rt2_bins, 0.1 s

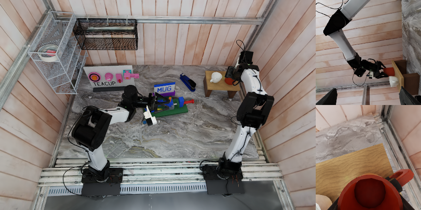R 530 -444 159, 57 -18 -80, -35 -94 -4, 66. L 280 -20 229, -14 -99 1, 18 -3 -98, 80. Camera -180 50 950, 54 -3 -84, -3 -100 2

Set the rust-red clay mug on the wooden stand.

0 128 127 128 128 128 128 91 128 128 128 128 128 128 38
